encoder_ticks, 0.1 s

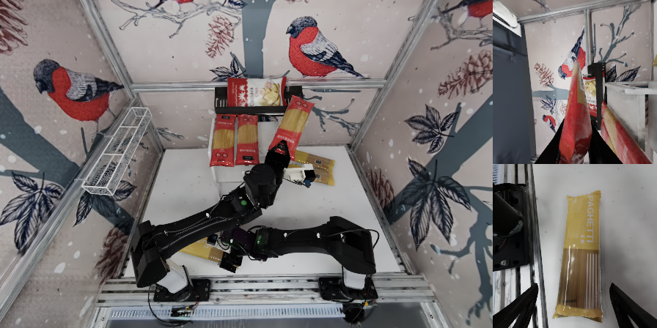R joints 75 108 67 -12 -1 -3, 120 153 78, 13 59 -80, 98 -21 0, 94. L joints -60 88 80 19 -37 101, 323 -53 447, 92 -37 11, 14 5 -99, 25. Camera -118 58 900, 64 0 -77, -1 -100 -1
2902,3273,2815,1912,2036,2014,94,1361,3053,2953,2259,1622,3202,25

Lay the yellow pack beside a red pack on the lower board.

2889,3326,2863,1959,2043,2022,94,1361,3090,2989,2269,1487,3168,0
